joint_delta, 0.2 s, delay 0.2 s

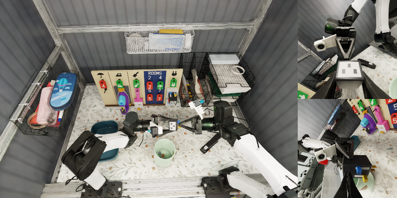R joints 14 57 45 -20 -58 20, 219 -97 269, 19 94 -28, 60 -34 -73, 0. L joints -38 94 39 61 56 36, 227 -48 249, -7 -99 8, -76 0 -65, 48. Camera -112 57 900, 61 -1 -79, -4 -100 -2

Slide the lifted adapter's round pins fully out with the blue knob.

R522517491560528526500 L499500500498499502455
